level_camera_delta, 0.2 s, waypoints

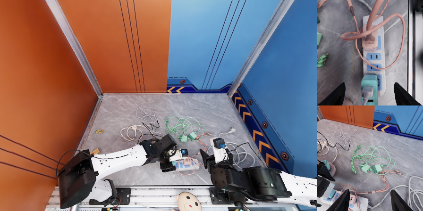R 224 560 212, -22 47 86, 96 -8 28, 62. L 75 706 206, 52 85 5, 7 1 -100, 74. Camera 793, 0 76 65, 100 0 0

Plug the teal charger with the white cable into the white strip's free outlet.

R500500501500500500501 L484453472499499501501
